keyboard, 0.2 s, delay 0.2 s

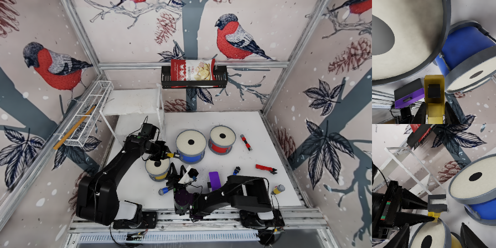R -46 690 319, -14 2 99, 75 65 9, 60. L -97 717 398, 55 81 19, 21 -36 91, 21. Camera 879, 0 76 65, 100 0 0

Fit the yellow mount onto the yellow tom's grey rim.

R> f2 w19 q1 L> x21
